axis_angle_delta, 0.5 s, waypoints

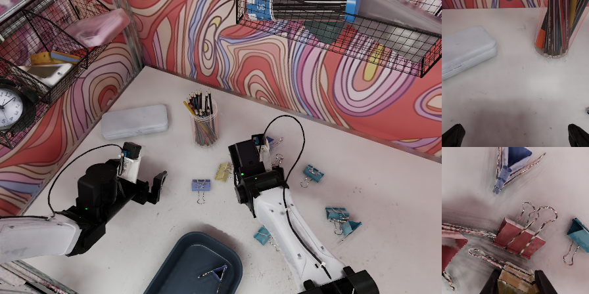R 485 1 40, 61 -14 -78, 28 -88 38, 30. L 366 304 67, 87 2 -49, 1 -100 -2, 93. Camera 135 -10 722, 48 21 -85, 40 -92 0

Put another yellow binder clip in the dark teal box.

right position: -1.2 0.3 7.7; rotation: -0.25 0.85 0.47 0.5; gripper: 2.0
left position: 0.0 0.0 0.0
